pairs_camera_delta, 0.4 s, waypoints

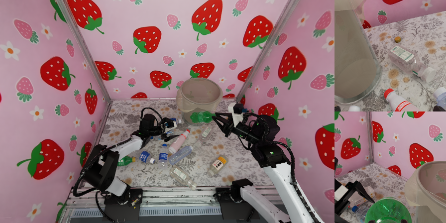R 225 23 618, -71 -47 53, 70 -55 45, 24. L 47 102 806, 91 -6 41, 21 92 -33, 84. Camera 883, -1 -64 -77

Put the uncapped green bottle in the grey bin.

R: position x=+8 y=-46 z=-32 rotation rx=-5.1 ry=+4.6 rz=+6.8 grip=-24 | L: position x=-30 y=+7 z=-5 rotation rx=-9.0 ry=-4.8 rz=-8.4 grip=+1
